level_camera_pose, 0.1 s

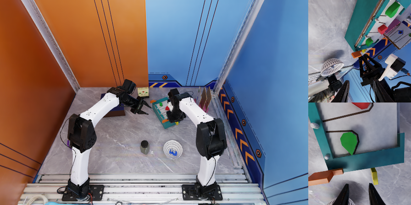R 125 769 508, -4 99 14, 96 0 28, 30. L -37 694 535, 76 65 1, 46 -55 70, 37. Camera 879, 0 76 65, 100 0 0
R531692377496599514596500528030 L491674384576565501546445570037

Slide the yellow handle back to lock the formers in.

R533689377495598519597500526022 L491674384576565501546445570038
